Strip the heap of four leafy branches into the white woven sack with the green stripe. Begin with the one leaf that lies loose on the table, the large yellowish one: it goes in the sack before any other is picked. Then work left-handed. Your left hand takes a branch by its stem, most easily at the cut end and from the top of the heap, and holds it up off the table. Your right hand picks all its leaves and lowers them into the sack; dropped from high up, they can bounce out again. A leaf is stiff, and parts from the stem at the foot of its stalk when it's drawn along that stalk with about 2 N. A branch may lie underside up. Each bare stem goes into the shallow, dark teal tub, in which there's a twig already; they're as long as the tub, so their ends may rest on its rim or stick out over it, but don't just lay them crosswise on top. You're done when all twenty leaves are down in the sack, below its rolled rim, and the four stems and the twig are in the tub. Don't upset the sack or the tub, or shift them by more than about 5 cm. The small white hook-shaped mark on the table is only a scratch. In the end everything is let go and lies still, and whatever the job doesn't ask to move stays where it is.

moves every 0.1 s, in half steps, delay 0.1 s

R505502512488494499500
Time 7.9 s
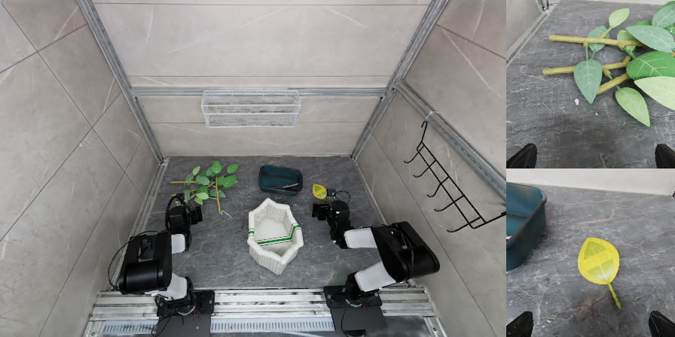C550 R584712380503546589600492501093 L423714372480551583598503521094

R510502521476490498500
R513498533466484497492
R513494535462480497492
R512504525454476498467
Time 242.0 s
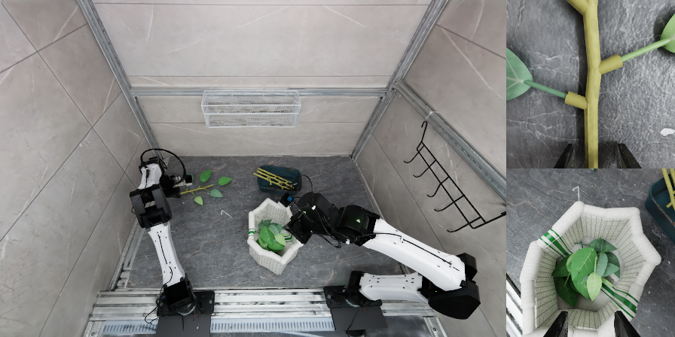C550 R530668330455580540566500575037 L405726400523597512530505405033

L498504500498500502466
L498504500498500502487
L498504498498500502492
L498504498498500502492
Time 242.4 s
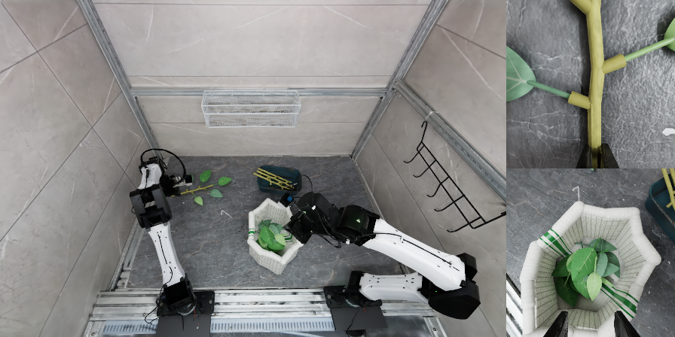C550 R530668330455580540566500575037 L405726400522597512530505405009

L498504498498500502492
L498484496
L498464496
L497420494
L503378492
L507394489
L513434483
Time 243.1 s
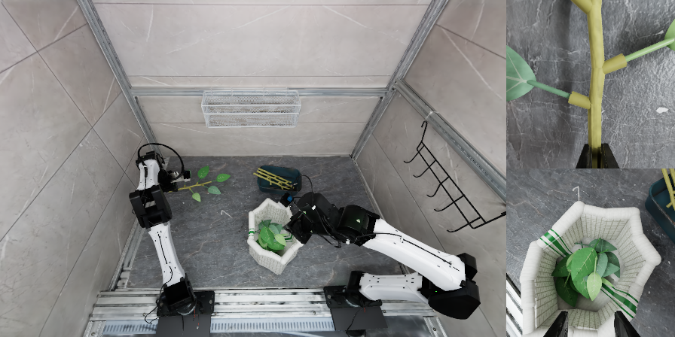C550 R530668330455580540566500575037 L403716402519597514530508405009

L516478475491500493492
L514486481493500495492
L509486489
L507486493
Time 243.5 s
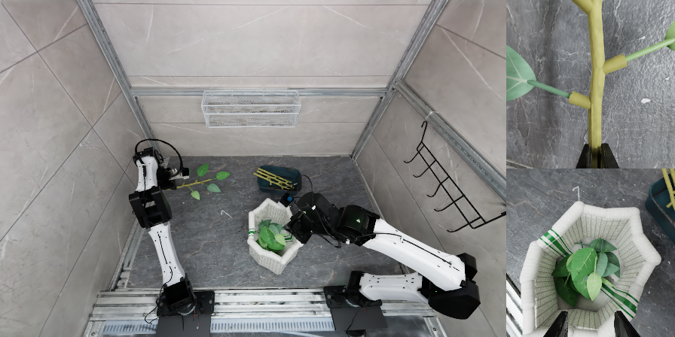C550 R530668330455580540566500575037 L404713400520597511530505405008

L506484497
L506486499
L504486500
L502486504
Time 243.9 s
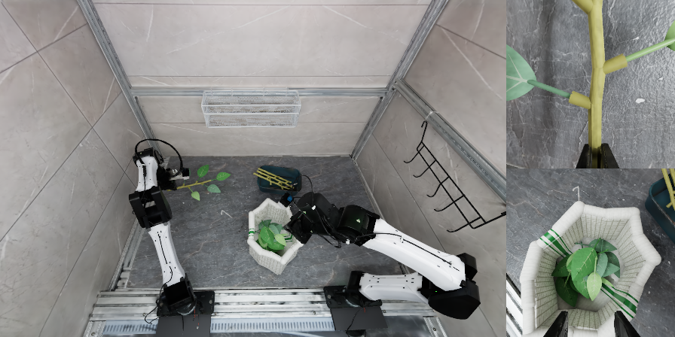C550 R530668330455580540566500575037 L404713399520597510530503405008

L504486504
L504486504
L502486504
L502486502
L502486502
L500488502
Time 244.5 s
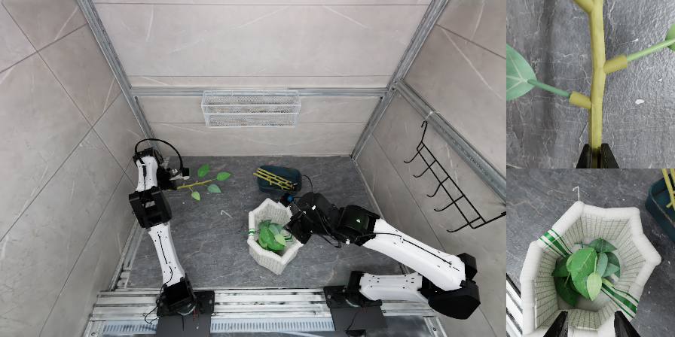C550 R530668330455580540566500575037 L404712399521597511530504405008

L500496502
hold
L500506500
L500506500
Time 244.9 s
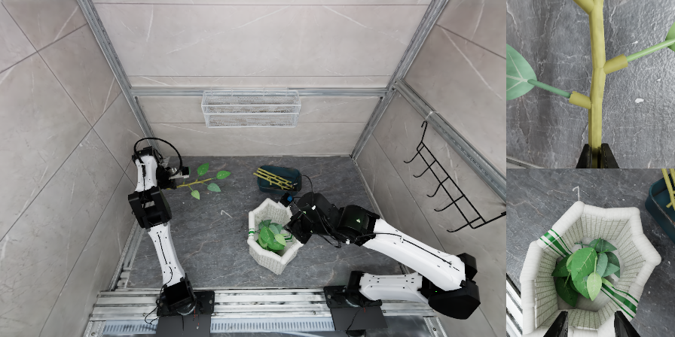C550 R530668330455580540566500575037 L405710399521597512530505405008

L500506500
L500506500
L500506498
L500506498
L500504498
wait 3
L513484489506492495492
L524468478509484491492
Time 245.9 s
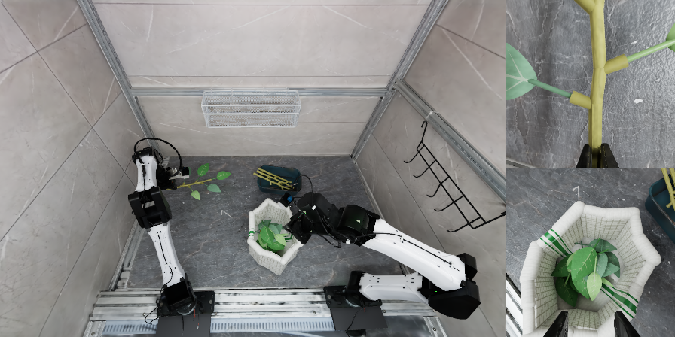C550 R530668330455580540566500575037 L405711399521597511530504405008

L537454467513478489492
L540438478521478490492
L543444484523478488492
L545458484519478486492
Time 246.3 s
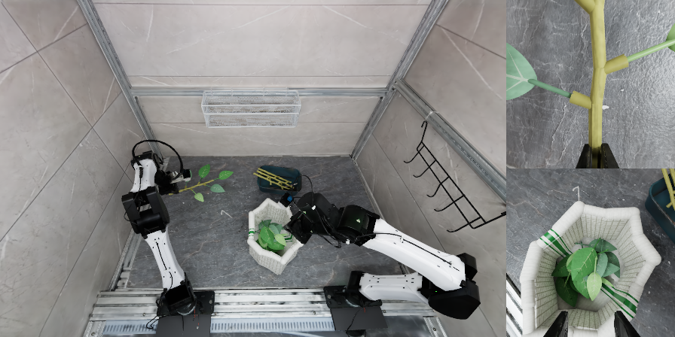C550 R530668330455580540566500575037 L411705389526595516540504408008

L549472482515480485492
L553476481515482485492
L554472479515482485492
L552470479517482482492
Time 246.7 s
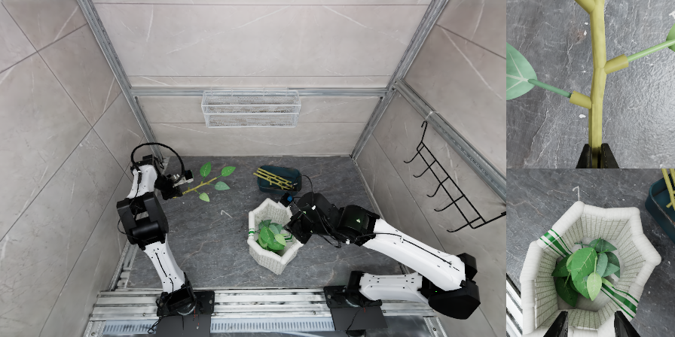C550 R530668330455580540566500575037 L418702383531593520547504412008

L550468477517482482492
L550470477516484480492
L552472475516484480492
L552474475516484478492
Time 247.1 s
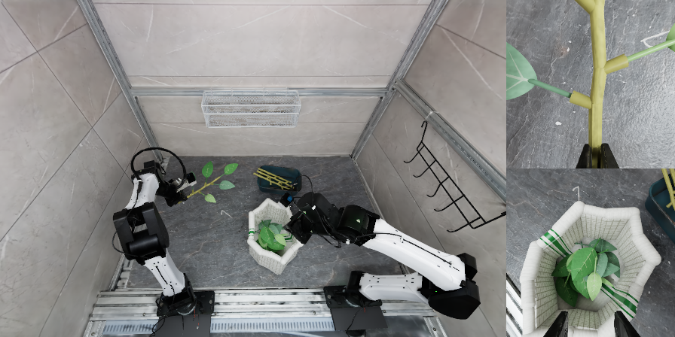C550 R530668330455580540566500575037 L426699375536589527555503417008

L552474473516484478492
L552474475516484477492
L552474475516484477492
L552476475516484477492
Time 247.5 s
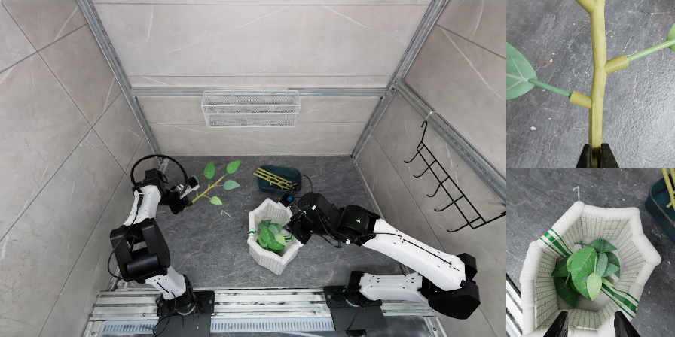C550 R530668330455580540566500575037 L435696366543583535563501422008

L550476474516486477492
L550476474516486477492
L550476476516486477492
L552476475516486477492
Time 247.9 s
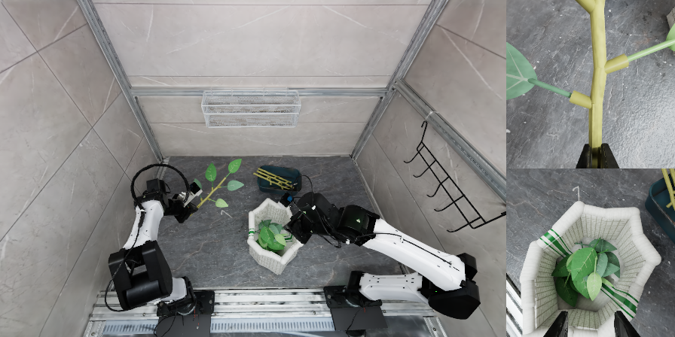C550 R530668330455580540566500575037 L441694358547578541568498426008

L550476476516486478492
L550476474516486478492
L533480491513488483492
L530482493513490485492
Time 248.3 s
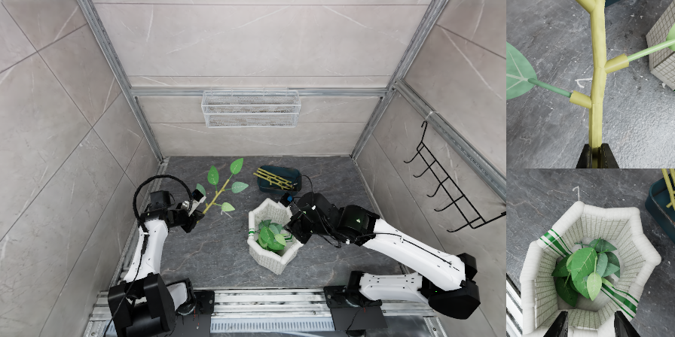C550 R530668330455580540566500575037 L450691349551571549573495431008

L526484498513490485492
L527488492513490487492
L520484500511492489492
L515482507511494491492
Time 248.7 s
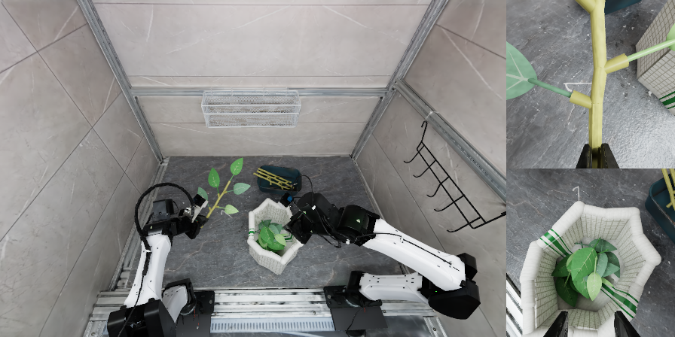C550 R530668330455580540566500575037 L454690345553566553575492435008

L513486509509494491492
L514488505511496493492
L514486505511496493492
L513484507512496495492
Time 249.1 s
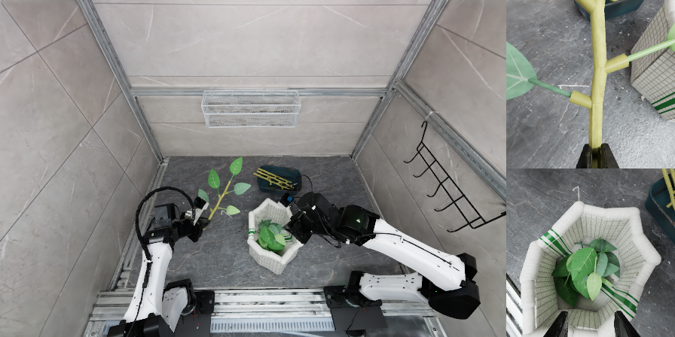C550 R530668330455580540566500575037 L456690343553564555577491437008

L511486509512496495492
L511486509512496495492
L505488514510496497492
L502488518510496499492
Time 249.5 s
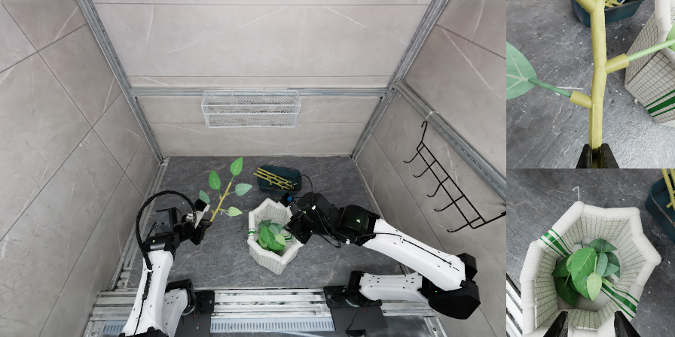C550 R530668330455580540566500575037 L458689341555562557577489438008

L498490520510498501492
L496492520510498501492
L496492520510498503492
L496490522510498503492
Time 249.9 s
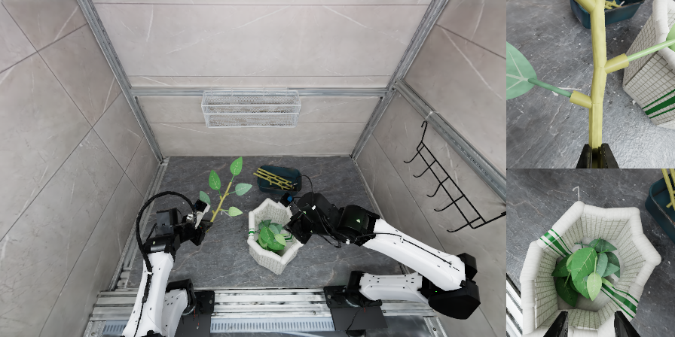C550 R530668330455580540566500575037 L459689341555561557578488438008

L496490520508498503492
L495494516506498501492
L495496510
L497498506
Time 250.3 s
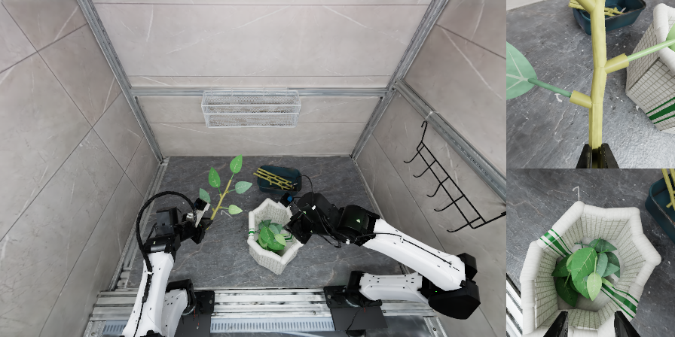C550 R530668330455580540566500575037 L459688343555559560578491438008

L496500502
hold
hold
hold
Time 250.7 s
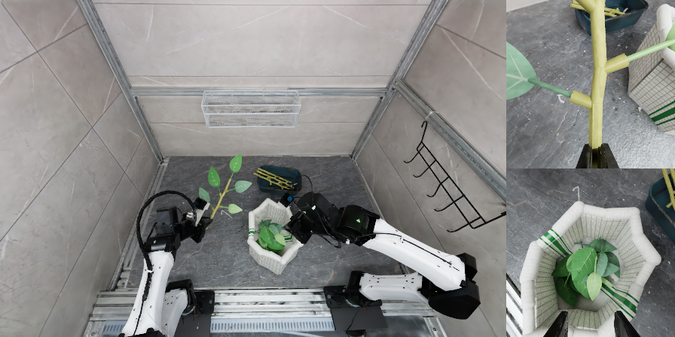C550 R530668330455580540566500575037 L458688344554559560578492438008

hold
R480498504497506512500
R463496509496514526500
R447496515493520539500
R437494518494524545500
R429484518494526551500
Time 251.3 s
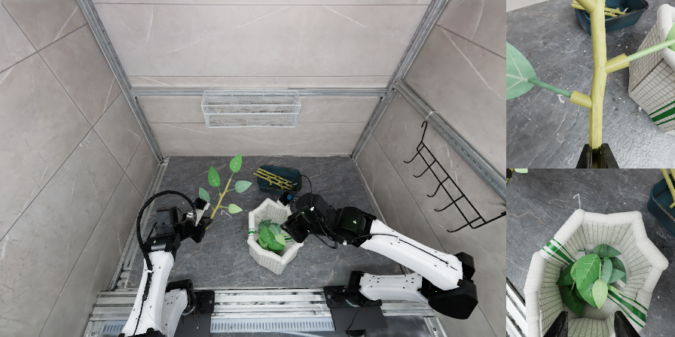C550 R527670331451577541571507571037 L458688344554559560578492438008

R425476519495528555500
R428476522495528555500
R430476526495530555500
R430476530493530555500
